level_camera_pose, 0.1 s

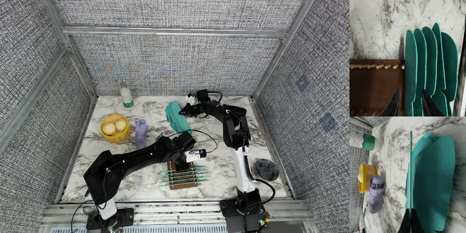R 60 834 674, -79 57 20, 61 75 25, 2. L 82 796 320, 41 91 6, 14 0 -99, 30. Camera 896, 2 79 61, 100 -3 0
R515708419421557520561575525002 L520699330541591506514500401030

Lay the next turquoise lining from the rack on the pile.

R515708419421557520561575525000 L520699330542591506514500401030
